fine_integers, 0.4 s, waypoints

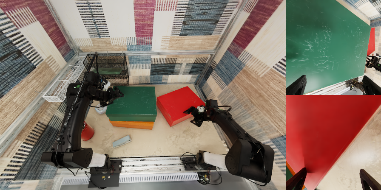R 290 -296 104, 39 40 -83, -57 -60 -56, 92. L 324 215 316, 39 -50 -78, 10 -82 57, 93. Camera -42 57 796, 63 -1 -78, -3 -100 -1
29006,-29565,10376,-23841,9606,-3010,9183,32412,21507,31581,25047,2799,4722,9260

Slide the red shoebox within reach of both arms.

23179,-29017,8512,-24366,10103,-1473,9127,30312,17157,32026,25372,4170,5438,9260
